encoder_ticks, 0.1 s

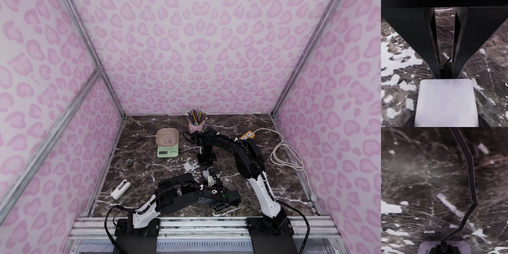R joints 39 134 108 -77 -8 29, 288 -33 31, -27 -3 -96, 17 -98 -2, 13. L joints -77 127 73 -28 -62 -80, 231 -42 23, 86 15 -48, 16 -99 -2, 50. Camera -119 50 885, 64 1 -77, -1 -100 -1
2497,3573,3274,1174,1962,2373,13,1168,3498,2877,1731,1344,1137,50

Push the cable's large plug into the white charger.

2516,3576,3252,1136,1928,2382,0,1186,3497,2873,1750,1299,1140,38
